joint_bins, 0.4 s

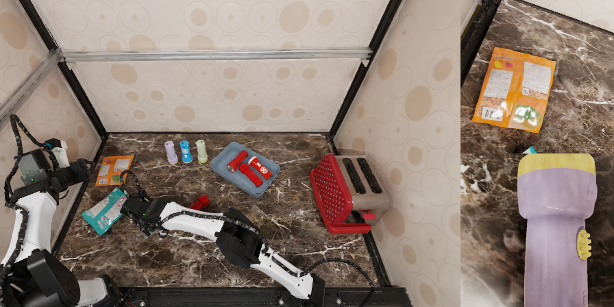R joints 70 143 127 -52 14 31, 253 211 45, 36 25 -90, 57 -82 -1, 62. L joints 27 75 63 -27 22 0, 367 433 233, 81 2 -59, 19 -95 24, 59. Camera -125 -51 885, 64 -1 -77, -2 -100 0

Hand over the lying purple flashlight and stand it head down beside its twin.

128 128 127 129 129 128 126 128 128 128 128 128 128 156
